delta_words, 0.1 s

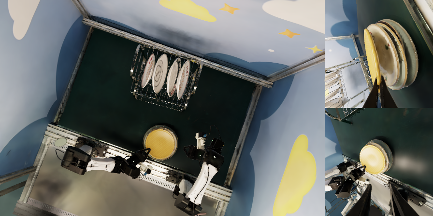R 138 1251 -142, -54 82 16, 79 57 -25, 40. L -86 1372 -159, 72 51 48, -46 86 -21, 5. Camera 1457, 0 100 7, 100 0 0

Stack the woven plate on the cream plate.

R tipaway 0 open 1 L right 7 down 11 away 1 ccw 2 tipright 2 close 5
